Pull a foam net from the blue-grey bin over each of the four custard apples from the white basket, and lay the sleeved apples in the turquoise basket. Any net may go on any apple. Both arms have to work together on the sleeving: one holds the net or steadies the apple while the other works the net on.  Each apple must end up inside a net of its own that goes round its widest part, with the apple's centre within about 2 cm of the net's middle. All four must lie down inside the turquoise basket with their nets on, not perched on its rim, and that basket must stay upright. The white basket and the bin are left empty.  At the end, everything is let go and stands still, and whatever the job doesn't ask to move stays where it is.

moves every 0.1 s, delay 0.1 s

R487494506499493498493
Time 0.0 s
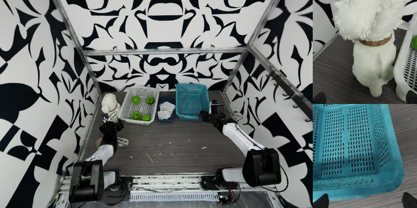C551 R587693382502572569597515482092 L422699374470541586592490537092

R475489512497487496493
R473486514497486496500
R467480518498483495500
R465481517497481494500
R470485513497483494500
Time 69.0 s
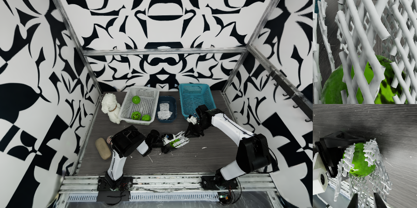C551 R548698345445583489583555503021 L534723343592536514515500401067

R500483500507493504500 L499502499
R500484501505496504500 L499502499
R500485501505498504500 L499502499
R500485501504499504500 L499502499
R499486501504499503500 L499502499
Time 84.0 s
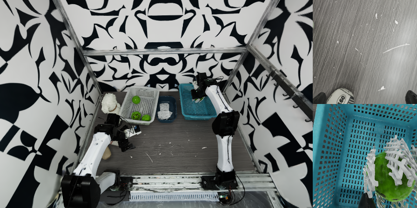C551 R577690425499589545599494514002 L464695336546587517534500406091

R518505538512497501500
R519507541513497501500
R518509538513497501500
R515509532511497501500
R510509525510497501500
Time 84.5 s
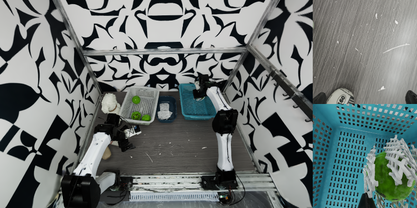C551 R582699434498586551599494514002 L464695336546587517534500406091

R507505521509497501500
R505504517507498501500
R505500515507498501500
R506500513506498501500
R506501511505499500500
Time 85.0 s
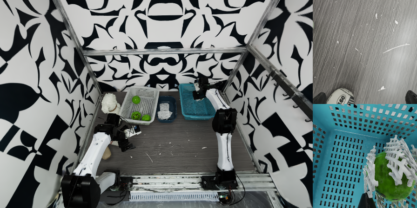C551 R582704436497585552599494515002 L464695336546587517534500406091

R506499510505499500500
R506500510504499500500
R506502509504499500500
R506500510504499500500
R506497509505499500500
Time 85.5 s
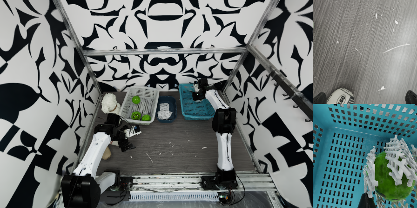C551 R582707436497586551599494515002 L464695336546587517534500406091

R506494510505499500500
R506492509505499500500
R506491509505499500500
R506491509505499500500
R505492507504499501500
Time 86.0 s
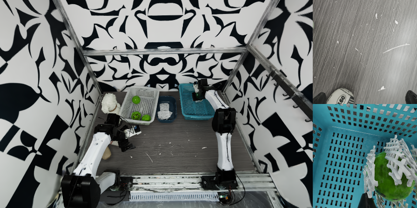C551 R583707437497585553599493516002 L464695336546587517534500406091

R504494505503499501500
R501495503
R499496502
R498497500
R499497500
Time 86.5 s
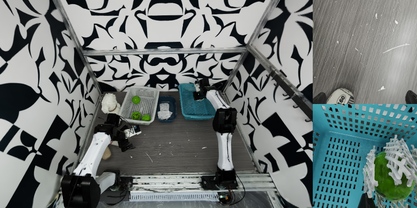C551 R584706439496584555598494516002 L464695336546587517534500406091

R499497500
R499497500
R499497500
R499497500
R500497500
R499498500
R499498500
R500498500
R500498500
R500498500500501500534
R500498500500500500534
R500498500500500500521
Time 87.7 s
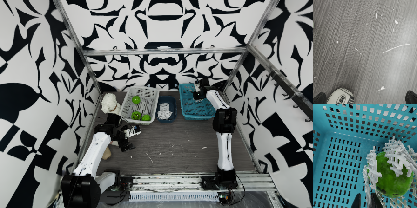C551 R584706439496584555598494516035 L464695336546587517534500406091

hold
hold
hold
hold
hold
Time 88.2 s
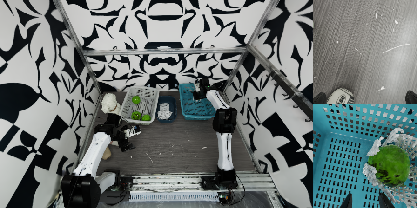C551 R584706439496584555598494516035 L464695336546587517534500406091

R501489495
R501477490
R501466486
R501453484
R500456488503500500500
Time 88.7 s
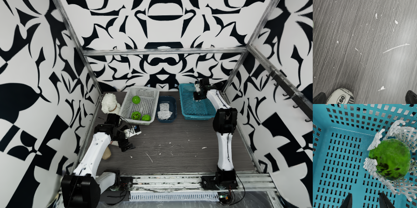C551 R584700435496585553598494516035 L464695336546587517534500406091

R500467493503500500500
R500483495
R501494496
R500496496
R500495498
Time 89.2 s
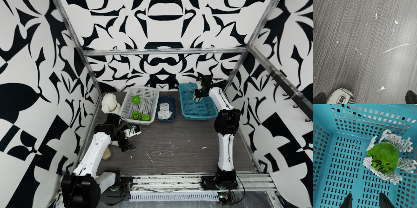C551 R584695434496584554598494516035 L464695336546587517534500406091

R500495498
R501495498
R501495499
R500497499
hold
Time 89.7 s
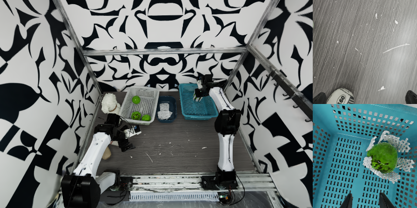C551 R584693434496583555598494516035 L464695336546587517534500406091

R500504499
R501504499
R500504499
R500502500
hold
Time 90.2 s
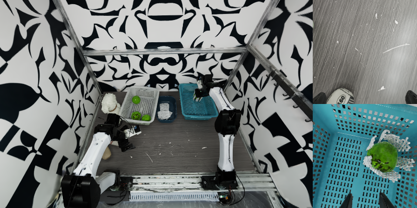C551 R584694434496584554598494516035 L464695336546587517534500406091

hold
hold
R490495495501493499540
R479490490501485498540
R471485485501478498533
R464479485502474498513
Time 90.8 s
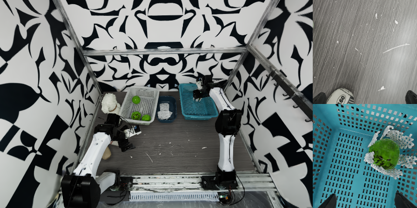C551 R582693431493584553597492524080 L464695336546587517534500406091

R459482482501472498507
R458487480499471498500
R459494478498471497500
R459497477497471497500
R459497477498471498500
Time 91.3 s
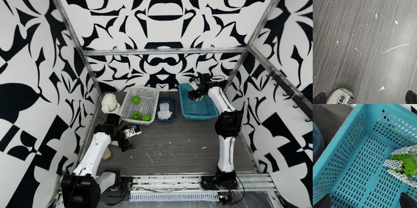C551 R567688425478585548582489556086 L464695336546587517534500406091

R458495476499470498500
R458493477500470499500
R458493476501471499500
R458494476501471499500
R458494476501471499500
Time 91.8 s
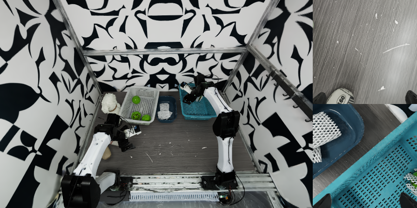C551 R555688418468586539561487578086 L464695336546587517534500406091

R459497476500470499500
R460500477500471499500
R461508479499471499500
R462520478497471498500
R463529479496471498500
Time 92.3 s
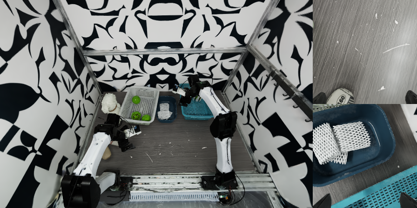C551 R542685410459586530532482593086 L464695336546587517534500406091

R464535479495471498500
R466536480494472498500
R469531482495475498500
R473526483495478499500
R481521485495485500500
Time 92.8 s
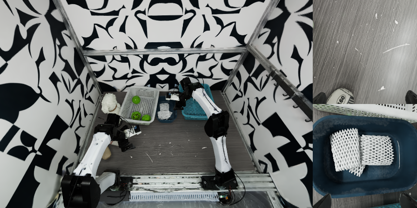C551 R530693404455588516500482598086 L464695336546587517534500406091

R484520487495487500500
R486521488494489500500
R485522488494489500500
R485522488494490500500
R485522487493490500500
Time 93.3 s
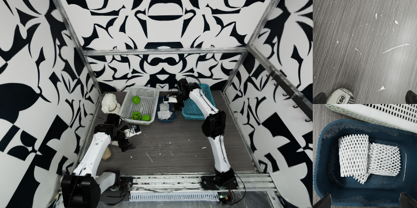C551 R527695402455588512490482598086 L464695336546587517534500406091

R486520489494491500500
R486520489494491500500
R488520488493492500500
R490519490493494500500
R492518491493496501500
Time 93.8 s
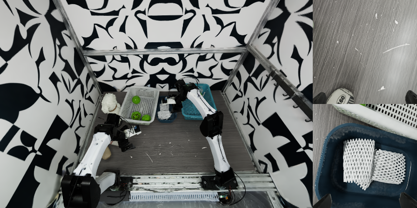C551 R525696401455589509483481597086 L464695336546587517534500406091

R494517491493497501500
R494517492493497501500
R494517492493497500500
R495516493494498500500
R496510494496499500500
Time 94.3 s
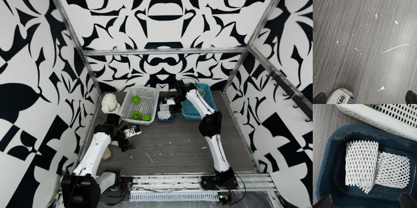C551 R524700400455589504481486597086 L464695336546587517534500406091

R498502496
R499500498
hold
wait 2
R497512501499502499492
R493524502498504499492
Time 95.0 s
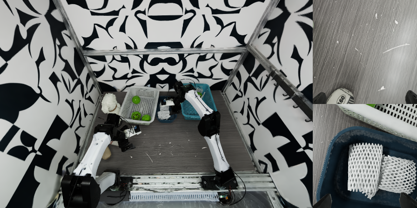C551 R523701399454589502480488597084 L464695336546587517534500406091

R490532503498506498495
R487529507501507499500
R490518511503506499500
R492515513504505499500
R494512514504505500500
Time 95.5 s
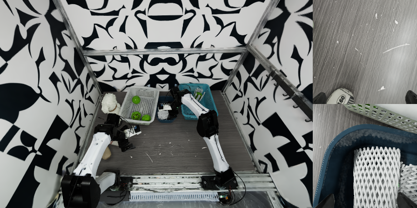C551 R519711398455589500484492598079 L464695336546587517534500406091

R495516511503504499500
R497517508502503498500
R497516507502503498500
R497515507502503498500
R498515507501503498500
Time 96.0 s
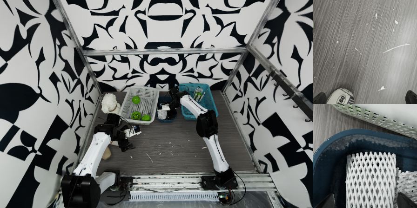C551 R517715399454589501485491598079 L464695336546587517534500406091

R497515508501502498500
R497515507501502498500
R497513507502502498500
R498506508503502498500
R499504508503502498500
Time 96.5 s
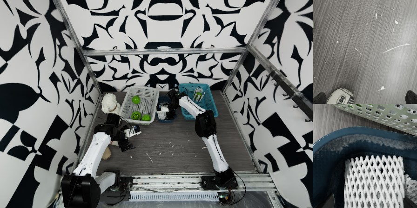C551 R515718399455589501485492599079 L464695336546587517534500406091

R501504507502502498500
R502504507502503498500
R502504507502503498500
R502504507502502498500
R502504506
R501503504
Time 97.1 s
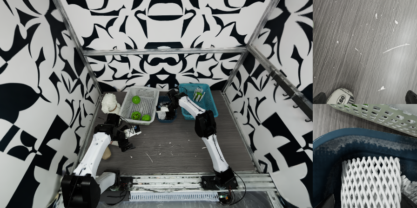C551 R516720400456590502486491599079 L464695336546587517534500406091

R500500504
R500498503
R499498502
R499498501
hold
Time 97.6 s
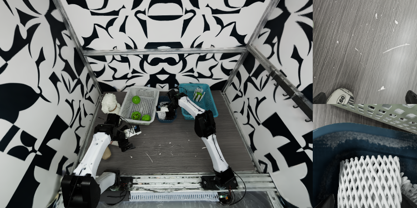C551 R516720401457590503487490599079 L464695336546587517534500406091

hold
hold
R500500499500500500463
R500500499500500500463
R500500499500500500480
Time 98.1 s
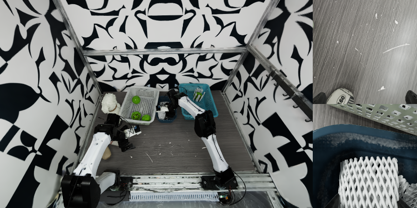C551 R516720401457590504487490599044 L464695336546587517534500406091

hold
hold
hold
hold
hold
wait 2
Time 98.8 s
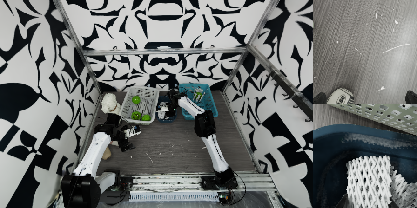C551 R516720401457590504487490599043 L464695336546587517534500406091

R503485498
R505471497
R506454495502500502500
R505439495504500503500
R505428493507500504500
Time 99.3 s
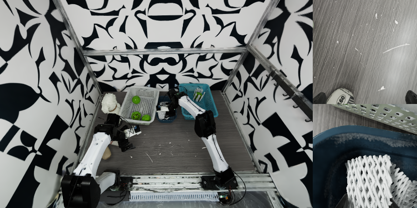C551 R516716399457590502487491599043 L464695336546587517534500406091

R503419493508500506500
R503435495507500505500
R502455498505500504500
R502476497502500502500
R502485497
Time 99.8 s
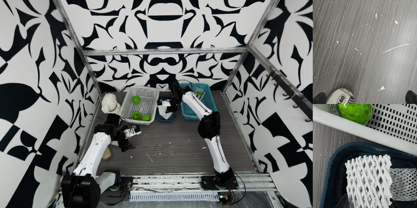C551 R517699398455589507487485598043 L464695336546587517534500406091

R501485499
R501485500502500502500
R500485501502500503500
R500487501502500502500
R500488501502500502500
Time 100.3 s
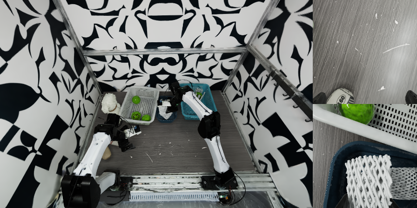C551 R517697397454589507487485598043 L464695336546587517534500406091

R499490501
R500494500
hold
hold
R500503500
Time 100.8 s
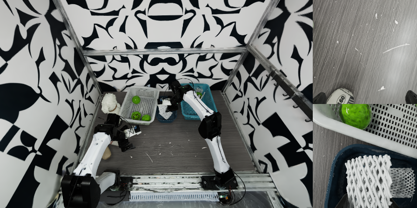C551 R517695397453588508487484598043 L464695336546587517534500406091

R500503500
R500503500
R500503500
R500503500
R500503500
R500503500
R500503500
R502504486498501500500 L500500500500500500494
R504505471497503500500 L500500500500500500494
R506503459496504500500
R499492474501503502500
R495490477502503503500
R496496473500504502500
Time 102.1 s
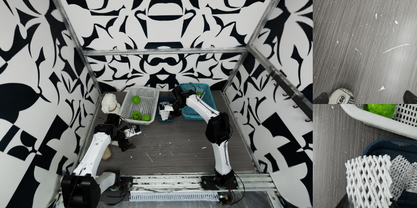C551 R520696383454589505491490599043 L464695336546587517534500406086

R501504461496505501500
R499501471498504501500
R498499473499504501500 L502500501499503504500
R499501471499504501500 L504501503499506508500
R502506461496505500500 L504501505498508512500
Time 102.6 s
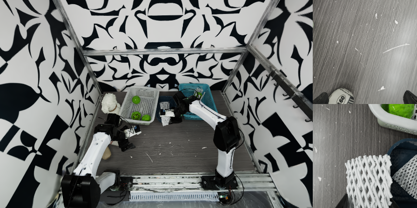C551 R522697370454589503495494600043 L465696336545588515532499405086

R500504471497504500500 L501500506500506510500
R499507475498504500500 L499500506500506512500
R500513474498505500500 L499501505500507513500
R503520464496505499500 L502500506499510515500
R501514474498504500500 L499500505500507513500
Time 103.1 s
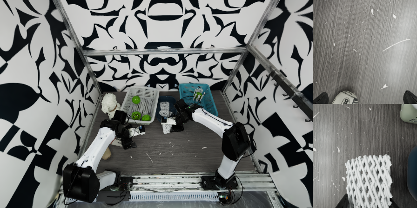C551 R524702353455589498499502600043 L468696338535593508521501402086

R499515480499505500500 L498500505500507514500
R499521481499505501500 L498501505500509515500
R501527475497505500500 L500501506499510516500
R500530480497505499500 L500501507499511517500
R497526489498505500500 L498501506499510517500
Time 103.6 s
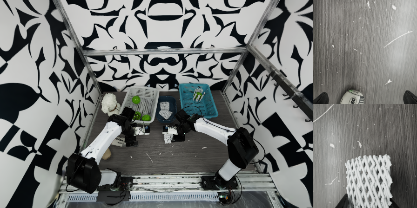C551 R526711343455589495504507600043 L471697340522597503509501400086

R496523496499505501500 L498500505500510516500
R497519498500504501500 L496500503500508514500
R496517500 L495500503500507513500
R496516501500502500500 L495500503500507512500
R496516501 L496499503500506511500
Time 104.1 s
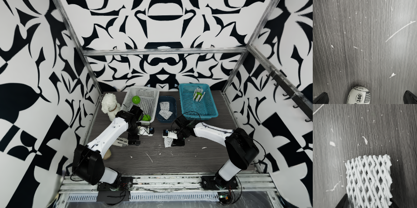C551 R525716342453588497508507599043 L472698341510599501500501400086

R497518500 L497499503500506510500
R499520499497501498500 L497499503500506509500
R499521498497501498500 L497499503500506509500
R500521498497501498500 L497499503500506509500
R500518498497500498500 L496498502500505508500
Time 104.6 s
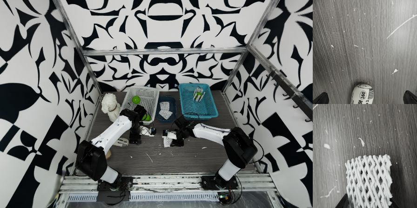C551 R525719342453588498509508599043 L472698342504600500495501400086

R500515498497500498500 L495498501500504507500
R500512498 L495498501500502505500
R500510498 L495498501500502505500
R500510498 L496498501500502504500
R500510498 L497499501500502504500
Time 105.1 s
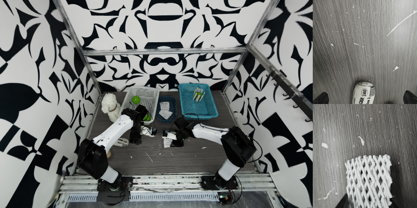C551 R525721342453588497510509599043 L472698343500600501493501400086

R500509498 L498500500
R500505498
R499502499
hold
hold
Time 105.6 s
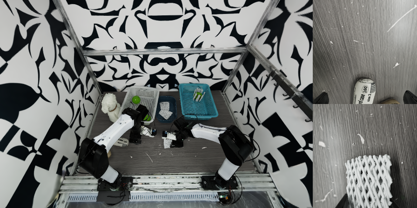C551 R525723342454589496510510599043 L471698342498600500492500400086

hold
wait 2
R501501500500500500536
R501500500500500500536
R501500500500500500520
R501500500
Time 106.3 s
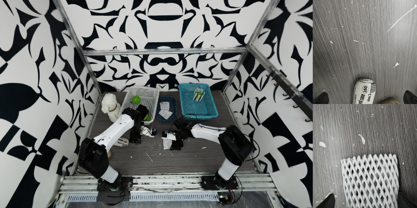C551 R525723342454589496510510599078 L471698342498600500492500400086

R500500499
R501500499
R500500500
hold
R505485501500501500500
R509471501499502500500
